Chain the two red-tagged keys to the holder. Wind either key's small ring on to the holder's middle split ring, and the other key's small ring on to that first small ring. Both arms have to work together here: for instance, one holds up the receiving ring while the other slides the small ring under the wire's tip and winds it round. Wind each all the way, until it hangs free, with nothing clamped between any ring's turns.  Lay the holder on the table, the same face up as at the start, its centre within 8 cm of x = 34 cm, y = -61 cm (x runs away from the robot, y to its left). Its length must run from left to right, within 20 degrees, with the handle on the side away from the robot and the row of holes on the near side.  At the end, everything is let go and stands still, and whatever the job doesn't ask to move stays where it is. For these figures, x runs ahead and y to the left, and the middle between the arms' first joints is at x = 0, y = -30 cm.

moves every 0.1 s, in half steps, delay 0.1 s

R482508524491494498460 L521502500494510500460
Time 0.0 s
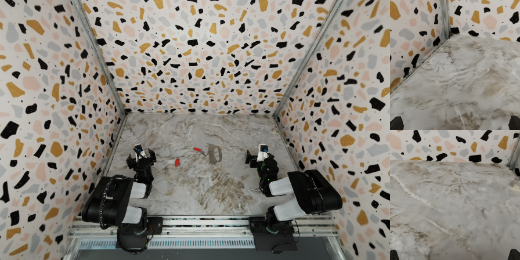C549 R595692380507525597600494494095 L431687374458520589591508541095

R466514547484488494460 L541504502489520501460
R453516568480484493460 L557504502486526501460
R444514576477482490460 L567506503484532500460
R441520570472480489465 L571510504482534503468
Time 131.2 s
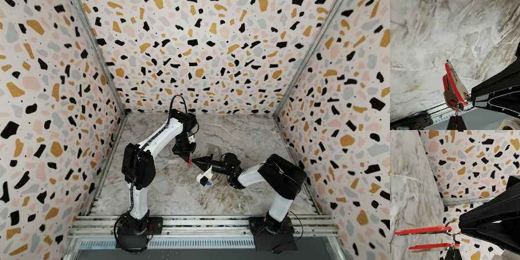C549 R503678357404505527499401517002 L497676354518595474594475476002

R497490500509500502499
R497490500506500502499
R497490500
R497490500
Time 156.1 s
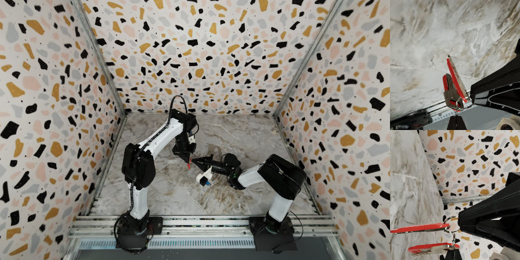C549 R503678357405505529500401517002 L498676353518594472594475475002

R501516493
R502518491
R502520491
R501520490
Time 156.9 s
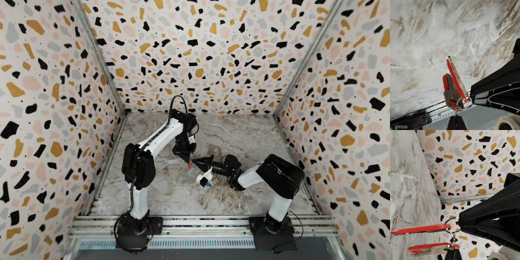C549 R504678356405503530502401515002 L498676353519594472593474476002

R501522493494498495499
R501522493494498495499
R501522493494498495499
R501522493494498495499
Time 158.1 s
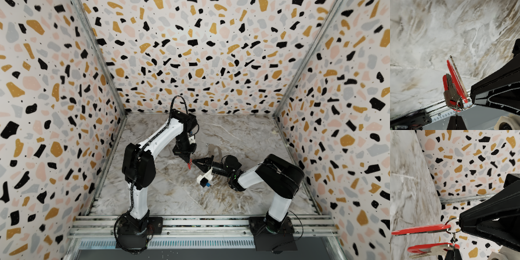C549 R504678356405502530503401516002 L498676353519594472593474475002

R499498501494498495499 L497498503
R497494503497498495499 L497498503
R496488504 L497498503
R496490504
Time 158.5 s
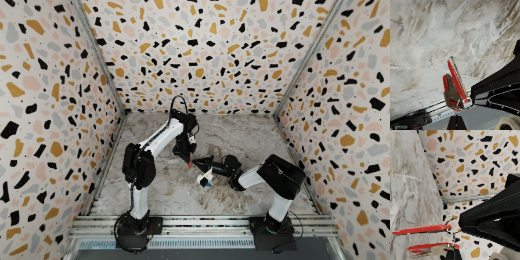C549 R504678356405504530501402517002 L498676353519594472593474475002

R497490503
R499490504
R499488504
R499488501
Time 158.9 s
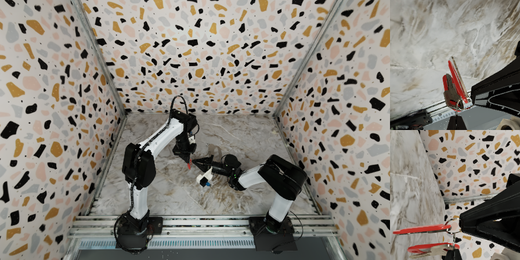C549 R504678356405505530500402518002 L498676353518594472594475475002

R499488499
R499488499
R498488496
R497488497
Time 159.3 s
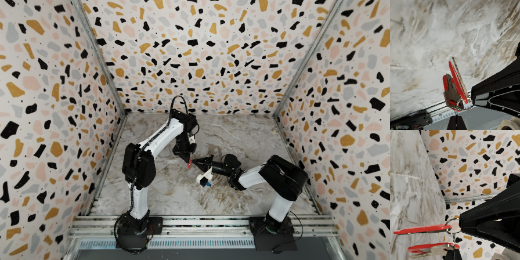C549 R504678356405506530500402519002 L498676353518594472594475475002

R497488497
R497488497
R497488497
R499488499
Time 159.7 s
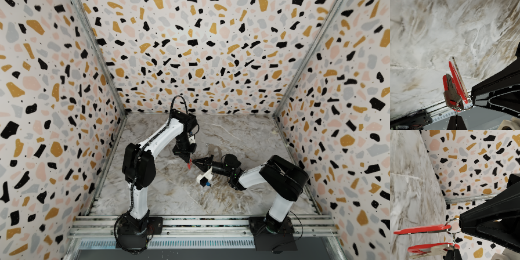C549 R504678356405507529499402519002 L498676353518594472594475475002

R499488499
R499490499
R499490499
R497490500
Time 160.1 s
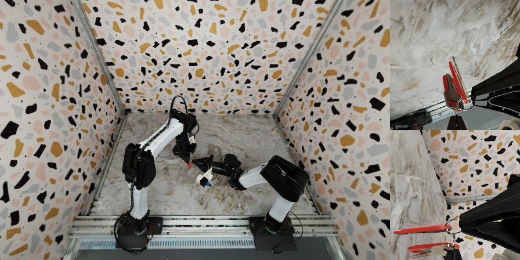C549 R504678356405507529499402519002 L498676353518594472594475475002

R497490500
R499490499
R500490500
R499492499
R499492499
R500492500
R500492500
R500492500
R500492500
R500492500
R500492500
R500494500
R500494500
R500494500
R500494500
R500494500
R503496500
R507500501
R507498501508498499499
R506496502517496499499
R506496502522494496499
R504494504527492494499
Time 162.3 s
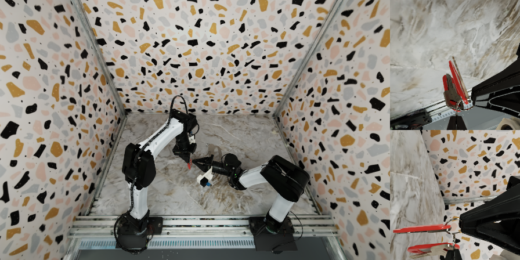C549 R503677354404506526497401514002 L499676354519594474593474475002

R507498514528496493499 L495500493
R505496518529498494499 L492500488
R504494522529500494499 L494500489
R505494528529502494499 L493500486
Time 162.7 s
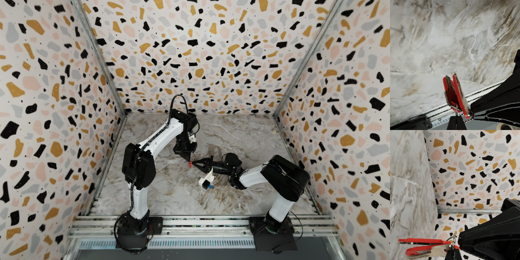C549 R503677352402506519494400502002 L499676355520595476593474474002

R506496532522508496499 L493502486495500503500
R508498536515512498499 L493502486493500505500
R511500539507516498499 L492502488495500503500
R511500542503516500499 L494504489495500503500
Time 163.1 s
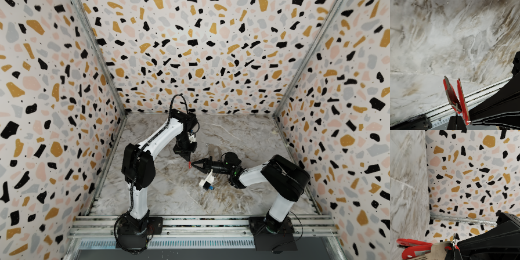C549 R502676351401506514493401492002 L499675355520595475593474474002

R511500542503518500499 L494504492
R511498542503518500499 L495504493
R509500535501516501499 L497504495
R506502527500512500499 L498504496
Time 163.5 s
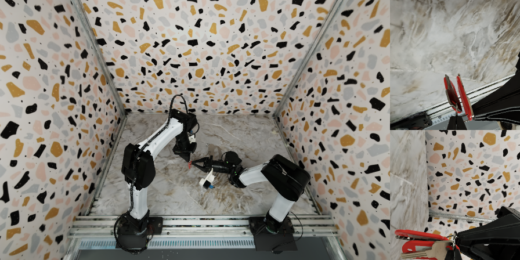C549 R503676353402505517493401490002 L498675354519595474593474475002

R504504517500508500499 L499504499
R501500508
hold
hold
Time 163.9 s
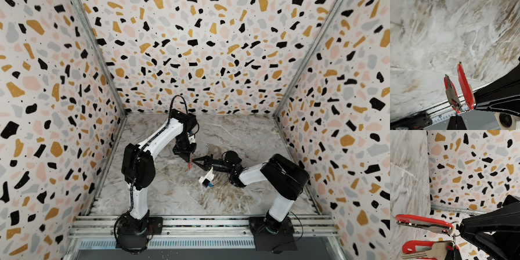C549 R504677356403506522492401491002 L498676354519595474593474475002

R500496497
R500496497
R500496497
R500496497
R500496497
R500496497
hold
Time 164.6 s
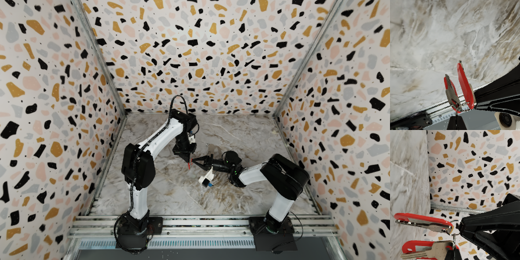C549 R504676356403506522492401491002 L498676354519595474593474475002

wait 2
R499500499
R497500500
R497502500
R496502502
R493502502
R493502502
R494500500
R496500502
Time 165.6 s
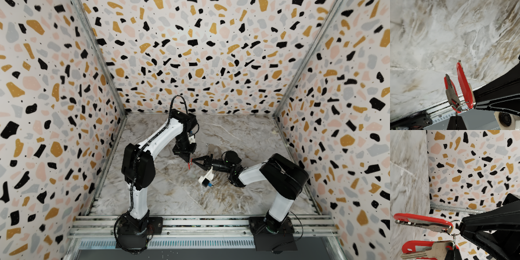C549 R503676356403506522492401491002 L498676354519595473593474475002

R496500502
R496500502
hold
hold
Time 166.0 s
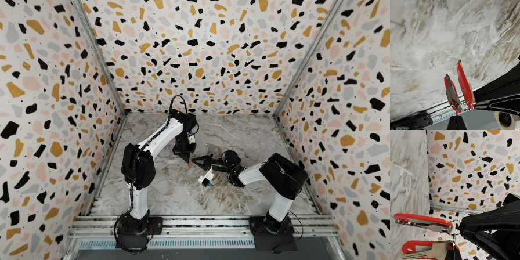C549 R503676356403506522492401491002 L498676354519595474593475475002

hold
R499502501
R499504501
R500506500
R501508499
R501510499
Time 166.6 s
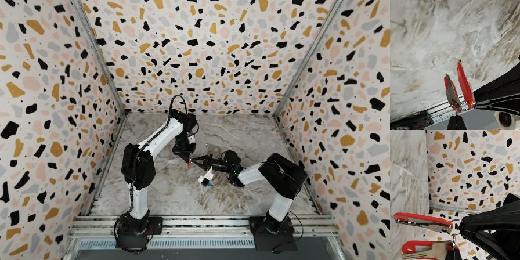C549 R503677356402505522493401490002 L497676354518595474594475475002

R501510499
R503512497 L504500498
R503516497 L504500498
R504516496 L504500498
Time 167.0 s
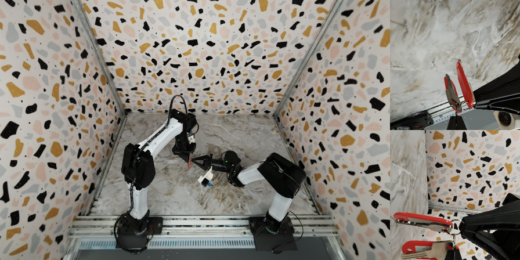C549 R503677357402504522493401489002 L497676354518595474594475475002

R504518496 L504500498
R505520494 L504500498
R505522494 L504500498
R505522494496500496499 L504500498
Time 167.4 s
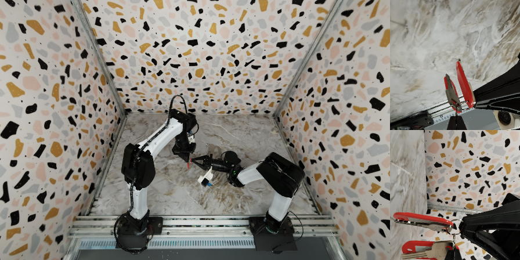C549 R503677357402503522494401488002 L497676354518595474594475475002

R505522494494500495499 L504500498
R505522494494500495499 L504500498
R505522494494500495499 L504498498
R505522494494500495499 L504498498
R505522494494500495499 L504498498
R505520494494500495499 L504498498
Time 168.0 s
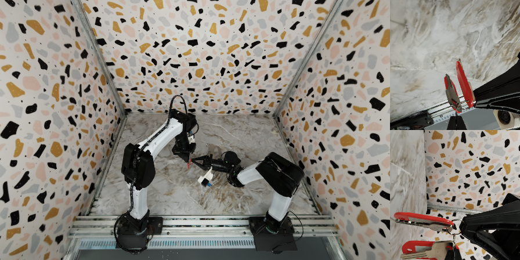C549 R503677356402503521494401488002 L497676354518595474594475475002

R504518496496500496499
R503518497496500496499
R503516497496500496499
R501516499494500495499
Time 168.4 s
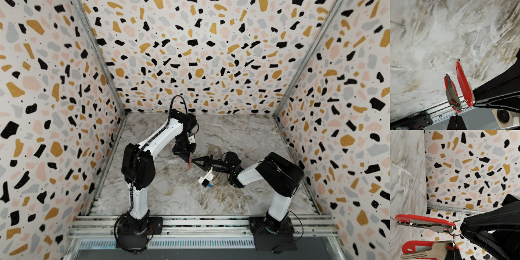C549 R503677356402503522495401488002 L498676354519595473593475475002

R501516499494500495499
R501516499494500495499
R501516499494500495499
R501516499494500495499
R500514500496500496499
R500514500496500496499
R500508500496500496499
R499500501496500496499
R500494503496500496499
R499488504496500496499
R499488504
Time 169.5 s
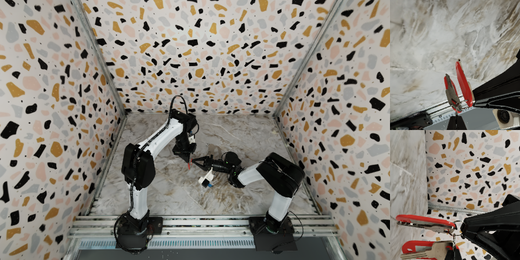C549 R503677356402504521494401489002 L498676354519595473593475475002

R496486504
R496486504
R496484504
R496482504
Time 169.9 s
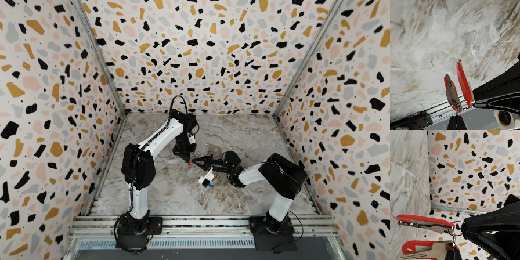C549 R504677356402506521492401491002 L498676354519595473593475475002

R496482504
R496482504
R496482504
R496482504
